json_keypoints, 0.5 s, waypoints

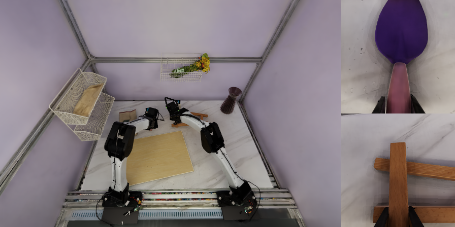R 549 -10 40, 64 -11 -76, -12 -99 4, 21. L 471 195 32, 52 11 -85, 18 -98 -2, 27. Camera -124 55 882, 64 -1 -77, -1 -100 1
{"right": {"points": [472.1, 2.6, 131.1, 551.4, 9.7, 39.1, 546.5, -30.7, 40.7]}, "left": {"points": [408.3, 180.8, 133.7, 475.1, 171.6, 31.7, 466.6, 217.6, 32.7]}}

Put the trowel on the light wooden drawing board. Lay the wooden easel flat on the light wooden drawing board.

{"right": {"points": [463.6, 8.6, 166.5, 544.1, 6.6, 77.0, 541.6, -13.3, 77.4]}, "left": {"points": [401.8, 181.3, 163.7, 469.8, 183.6, 64.4, 466.1, 203.3, 64.3]}}
